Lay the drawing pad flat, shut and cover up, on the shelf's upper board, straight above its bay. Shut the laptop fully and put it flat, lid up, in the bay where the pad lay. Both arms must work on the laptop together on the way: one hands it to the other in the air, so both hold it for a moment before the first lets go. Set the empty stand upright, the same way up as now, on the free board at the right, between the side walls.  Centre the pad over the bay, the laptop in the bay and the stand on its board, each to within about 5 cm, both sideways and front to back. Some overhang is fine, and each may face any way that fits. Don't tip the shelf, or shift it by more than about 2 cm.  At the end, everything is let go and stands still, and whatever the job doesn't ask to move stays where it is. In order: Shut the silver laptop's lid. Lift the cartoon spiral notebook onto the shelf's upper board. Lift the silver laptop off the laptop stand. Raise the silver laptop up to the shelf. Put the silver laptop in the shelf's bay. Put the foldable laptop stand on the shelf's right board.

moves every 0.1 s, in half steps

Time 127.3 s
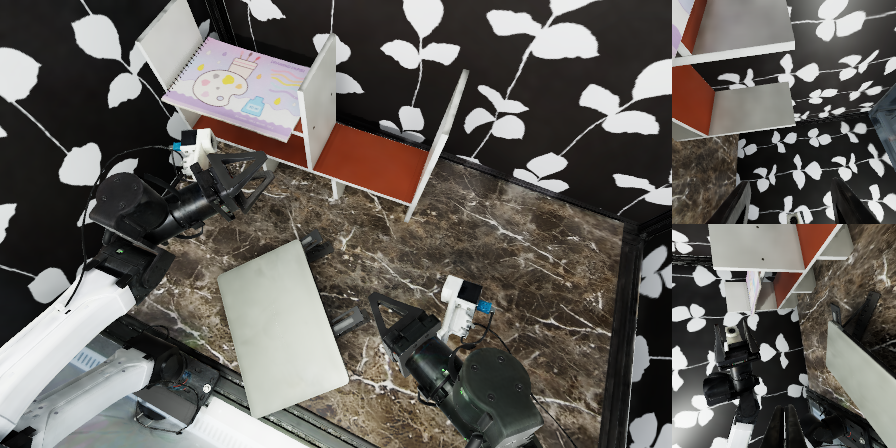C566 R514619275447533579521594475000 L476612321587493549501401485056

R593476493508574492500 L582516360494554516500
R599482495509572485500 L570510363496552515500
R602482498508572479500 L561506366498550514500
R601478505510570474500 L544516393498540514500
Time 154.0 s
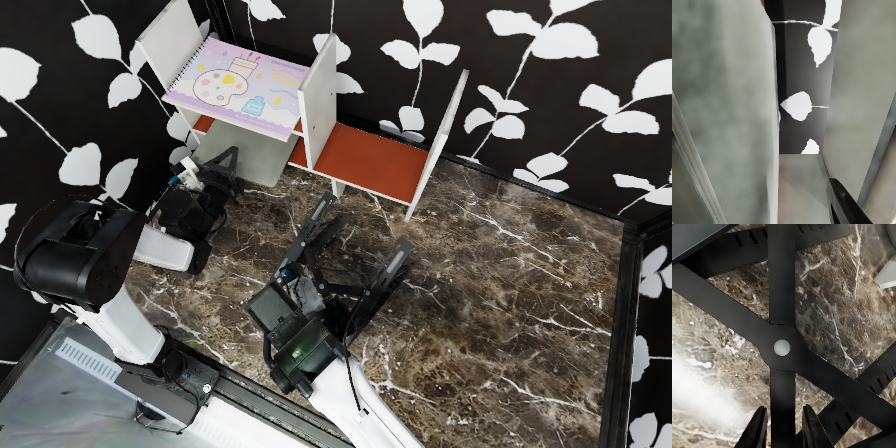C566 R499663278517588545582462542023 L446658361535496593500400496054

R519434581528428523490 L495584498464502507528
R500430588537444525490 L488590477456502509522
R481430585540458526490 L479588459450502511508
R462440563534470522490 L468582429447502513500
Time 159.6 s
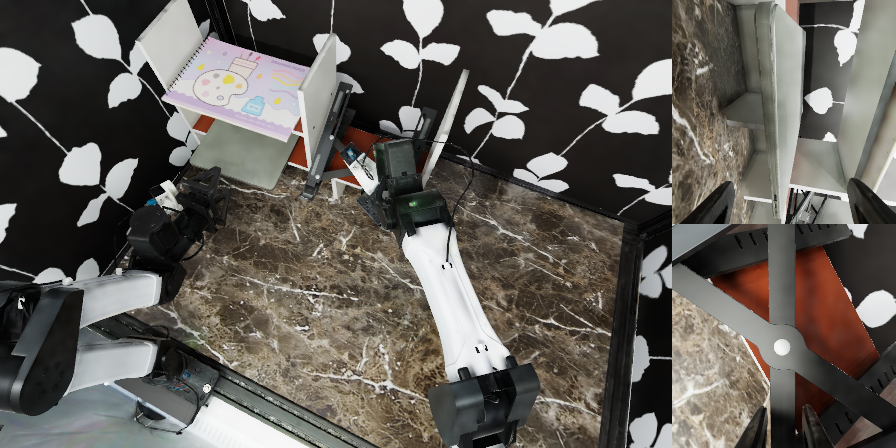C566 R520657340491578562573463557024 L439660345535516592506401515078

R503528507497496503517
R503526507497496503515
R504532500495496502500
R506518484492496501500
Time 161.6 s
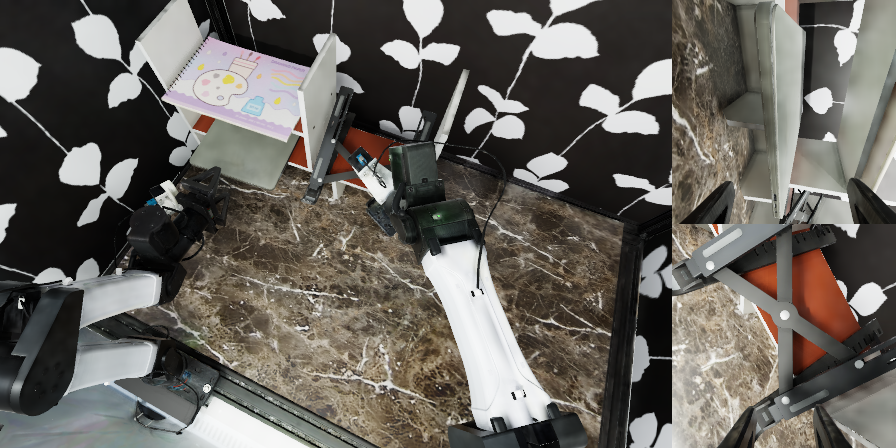C566 R523646329489579560573465559039 L439660345535516592506401515078

R502488499
R500490500
R500494500
hold
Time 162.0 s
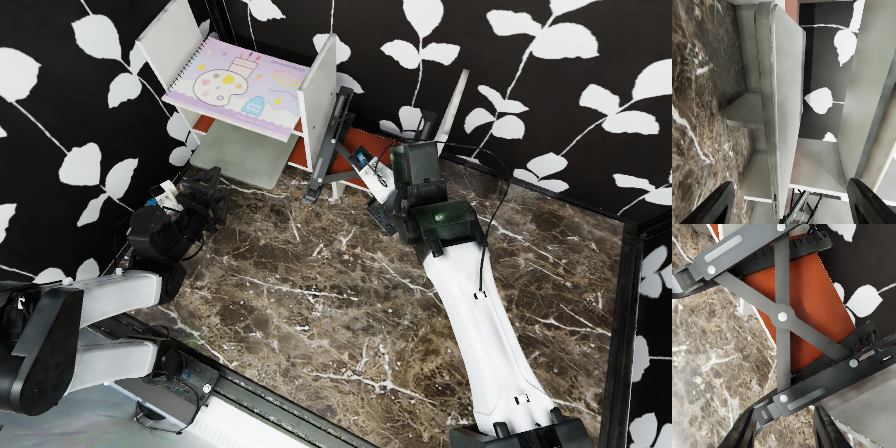C566 R523644329489578561573465559039 L439660345535516592506401515078

hold
hold
hold
hold
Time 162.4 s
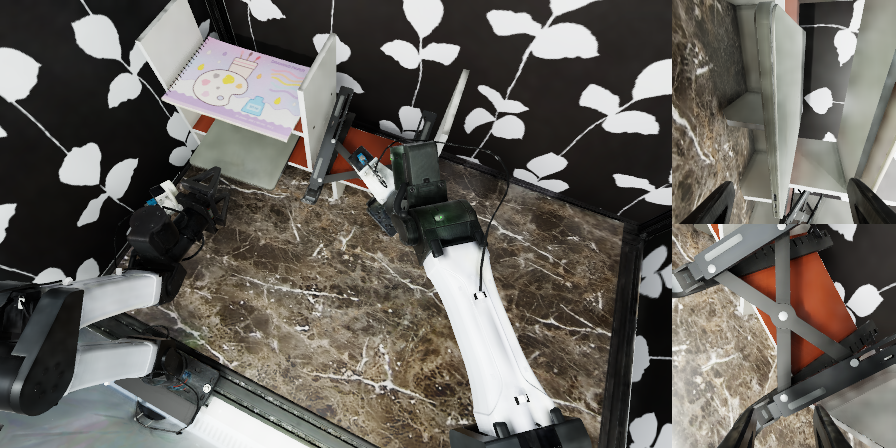C566 R523644329489579561573465559039 L439660345535516592506401515078

hold
hold
hold
hold
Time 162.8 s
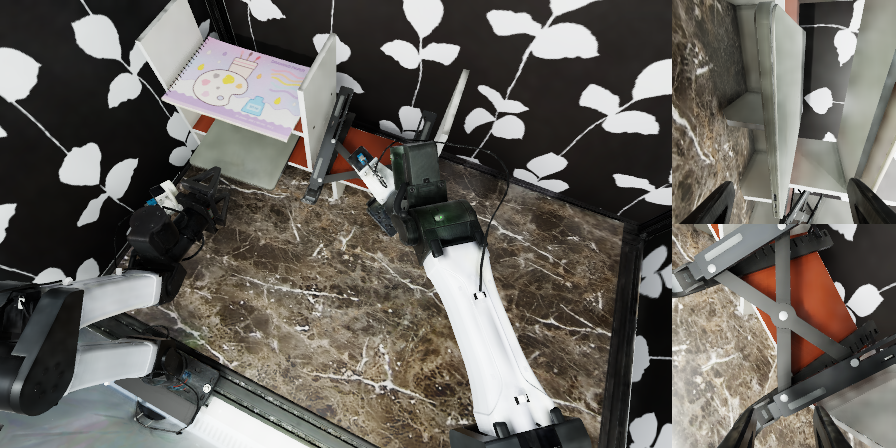C566 R523644329489579561573465559039 L439660345535516592506401515078

hold
hold
hold
hold
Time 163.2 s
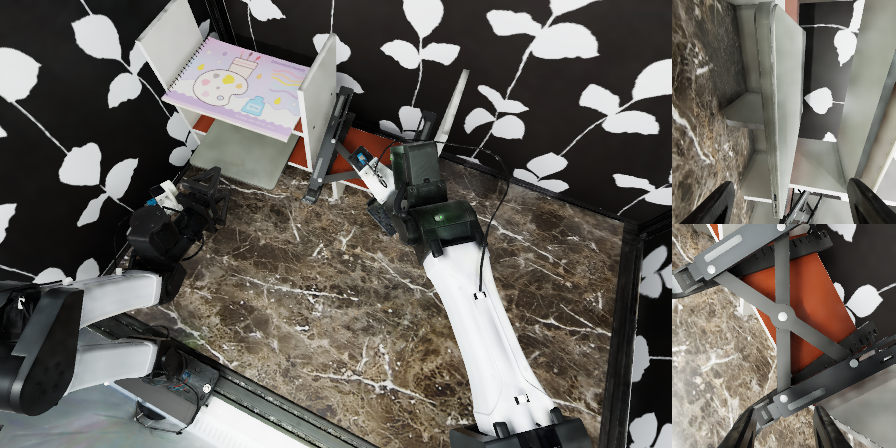C566 R523644329489578561573465559039 L439660345535516592506401515078

done
